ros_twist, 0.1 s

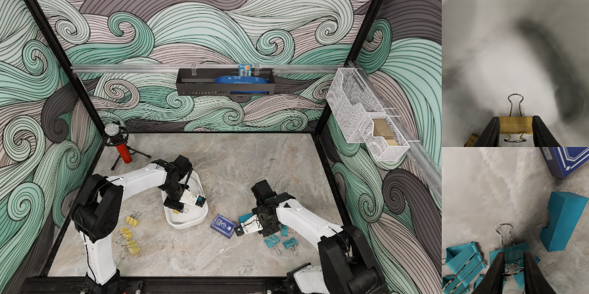R 212 -204 43, 14 10 -99, 92 36 16, 18. L 295 99 41, -5 -15 -99, -95 31 0, 37. Camera -134 -60 893, 66 0 -75, 0 -100 0

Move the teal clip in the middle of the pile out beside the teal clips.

right_twist: {linear: {x: 0.000, y: 0.000, z: 0.000}, angular: {x: 0.00, y: 0.00, z: 0.00}}
right_gripper: {position: 0.000}
left_twist: {linear: {x: 0.000, y: 0.000, z: 0.000}, angular: {x: 0.00, y: 0.00, z: 0.00}}
left_gripper: {position: 0.033}
